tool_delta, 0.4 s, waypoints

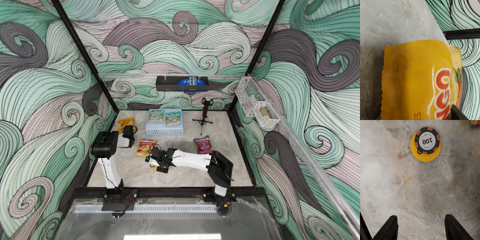R -107 800 276, -27 95 16, 19 -11 98, 49. L -447 858 589, -52 45 73, -13 -88 45, 52. Camera 894, 1 77 64, 100 -1 0

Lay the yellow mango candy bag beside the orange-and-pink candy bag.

R500500500500500500499 L506535476502498502459
